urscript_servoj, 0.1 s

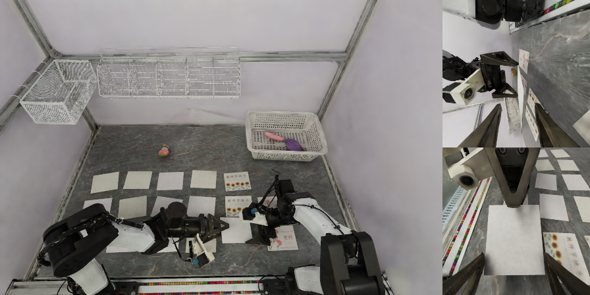R joints 5 77 37 -50 -49 -88, 179 -158 80, -6 76 -65, 100 7 -1, 88. L joints -53 98 28 51 31 101, 172 -72 95, 6 -96 -28, -2 28 -96, 52. Camera -109 -56 883, 63 -2 -78, -2 -100 1
servoj([0.0918, 1.3446, 0.6522, -0.8686, -0.8581, -1.5389]) # right
rq_move(11) # right
servoj([-0.9188, 1.7145, 0.4974, 0.8833, 0.5423, 1.7668]) # left
rq_move(111) # left

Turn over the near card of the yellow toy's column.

rq_move(18) # right
servoj([-0.9201, 1.7245, 0.5007, 0.8918, 0.5357, 1.7547]) # left
rq_move(112) # left
